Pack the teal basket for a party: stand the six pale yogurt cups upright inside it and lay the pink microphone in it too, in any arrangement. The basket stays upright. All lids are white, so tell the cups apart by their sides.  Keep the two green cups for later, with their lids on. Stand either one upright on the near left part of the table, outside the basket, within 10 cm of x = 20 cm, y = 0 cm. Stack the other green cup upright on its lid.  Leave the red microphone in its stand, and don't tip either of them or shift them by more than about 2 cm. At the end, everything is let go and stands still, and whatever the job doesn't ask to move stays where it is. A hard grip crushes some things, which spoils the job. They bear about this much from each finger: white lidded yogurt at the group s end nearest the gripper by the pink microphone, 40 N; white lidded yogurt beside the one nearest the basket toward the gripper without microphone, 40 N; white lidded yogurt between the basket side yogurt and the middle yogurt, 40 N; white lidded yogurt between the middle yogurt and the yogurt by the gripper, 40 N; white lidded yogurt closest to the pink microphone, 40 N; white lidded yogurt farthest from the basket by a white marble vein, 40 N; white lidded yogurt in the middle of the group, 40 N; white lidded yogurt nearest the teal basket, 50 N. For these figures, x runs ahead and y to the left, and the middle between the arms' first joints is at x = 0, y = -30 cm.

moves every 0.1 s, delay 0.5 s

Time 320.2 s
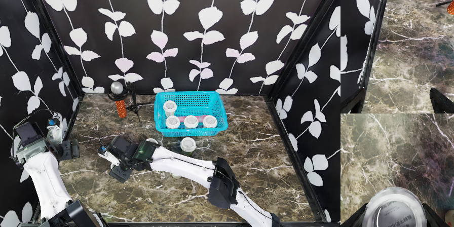C551 R450692341449583520537500593072 L402674351490582556598500518093

R491531503
R495541501499499498500
R499539500
R499534500
R499527501
R501523500
R502519500500500498522
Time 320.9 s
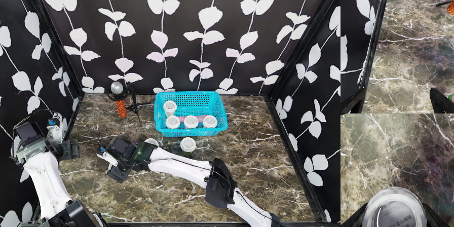C551 R448697342448583520536500593072 L402674351490582556598500518093

R503516500500501498522
R503515500499501497513
R506517499499501496500
R507518498498501495500
R507518498498501495500
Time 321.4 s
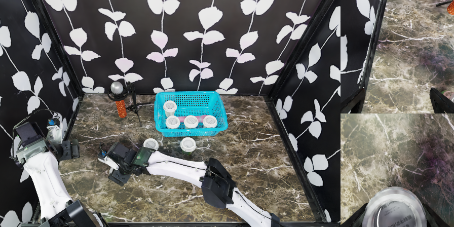C551 R447704342447583520536500593080 L402674351490582556598500518093

R507499498499501496500
R507481498499501497500
R510465498500501498500
R515456498500502499500
R533469497499504496500
R548475497499507495500
R566479499499509495500
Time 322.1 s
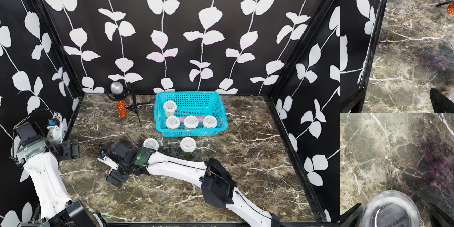C551 R446701342445581521536500593093 L402674351490582556598500518093

R574481503500512497500
R578486509500513499500
R579488515501514501500
R578492516501514501500
R577496514502514501500
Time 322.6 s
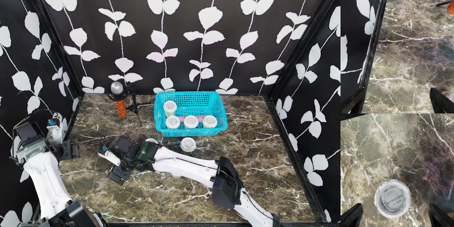C551 R455689339447582521536500593093 L402674351490582556598500518093

R574497510501512500500
R573498507500511499500
R563500507500509498500
R556503505499508498500
R540515504498505497500
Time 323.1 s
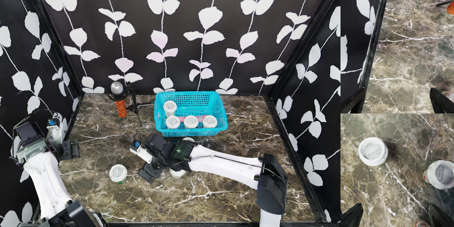C551 R485684342450582527548500587093 L402674351490582556598500518093

R529525503498503497500
R517532501498502497500
R511535499498501498500
R507524499
R506517500
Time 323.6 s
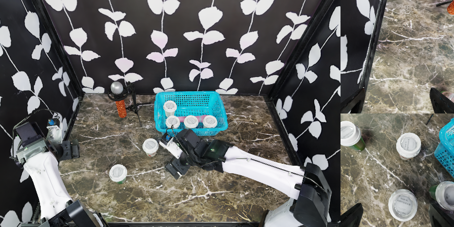C551 R508682346453581535559500581093 L402674351490582556598500518093

R506511500
R507512499498501497500
R509514498498501496500
R510514498497501496500
R510514498497501496500
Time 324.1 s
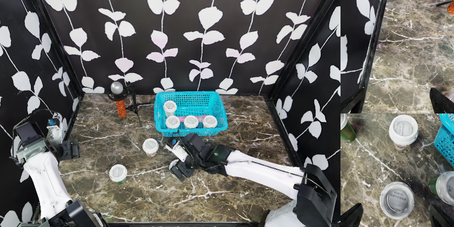C551 R510689346453581535559500580093 L402674351490582556598500518093

R510514497497501496500
R510514498497501496500
R510515498497501496500
R510514497497501496500
R510514498497502496500
R510515498497502496500
R510515497497502496500
R510515498497502496500
R511515497497502496500
R511515497497502496500
R511515497497502496500
R511515497497502496500
R511515497497502496500
R510512498497501496500
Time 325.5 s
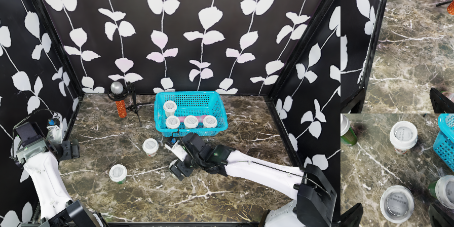C551 R509688346452580535559500581093 L402674351490582556598500518093

R508509499498501497500
R508509499498502497500
R507509498498501497500
R507509498498501497500
R506520500497501496500
R504531501496501496500
R504539502496501495500
R505542501496501495500
R505535501498501497500
R504529502
R504523502
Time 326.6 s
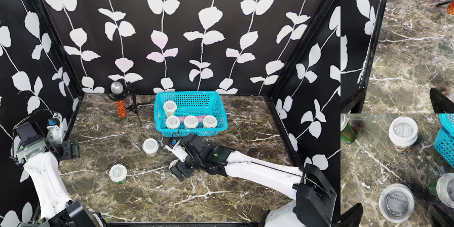C551 R510691347453581535559500581093 L402674351490582556598500518093

R503520502
R504515501499501499495
R505512500498501498495
R506510499498501498492
R507510498498501497492
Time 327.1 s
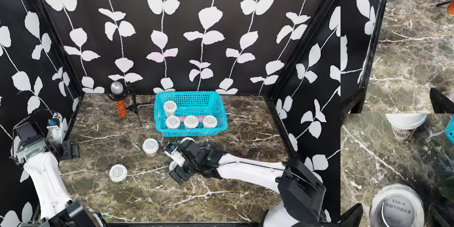C551 R510703347456583533560500580093 L402674351490582556598500518093

R507510498498501497492
R507511498497501497492
R507511498497501497492
R507510498497501497492
R507510497497501497492
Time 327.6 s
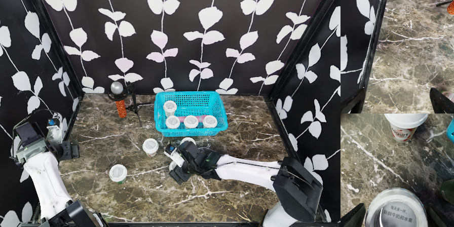C551 R509704347455582534560500580082 L402674351490582556598500518093

R507510497497501497492
R507510497497501497495
R507510497497501497495
R506489498499501499506
R505467499500501500500
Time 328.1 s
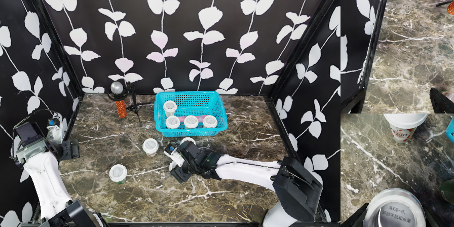C551 R509705348455583534560500580072 L402674351490582556598500518093

R508446504501504501500
R509426512503508503500
R513418527505516504500
R520423535504521503500
R530441546502526500500
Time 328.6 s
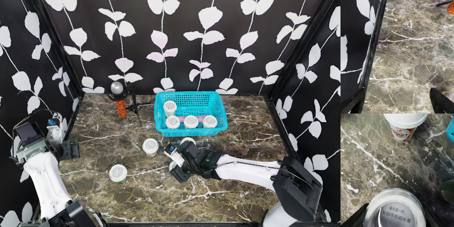C551 R510704347456584533560500580072 L402674351490582556598500518093

R537456553501528499500
R541470560500528498500
R541480563501527498500
R541485566502526499500
R539485567504525500500
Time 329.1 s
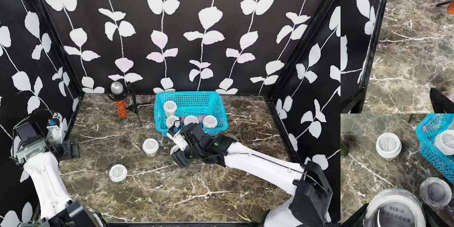C551 R512677358457579543571501570072 L402674351490582556598500518093

R538487570506525501500
R537489571507525501500
R536493571508525501500
R535494572509525501500
R535496571510525501500
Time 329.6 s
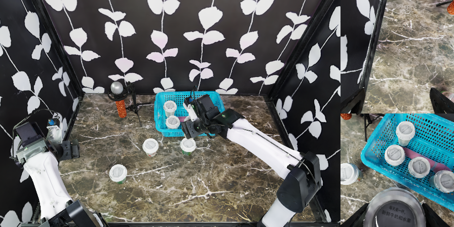C551 R527670384474580555591500542072 L402674351490582556598500518093

R535495572511525501500
R535499568510524500500
R534503565510524500500
R529509548507519499500
R523514534505515498500
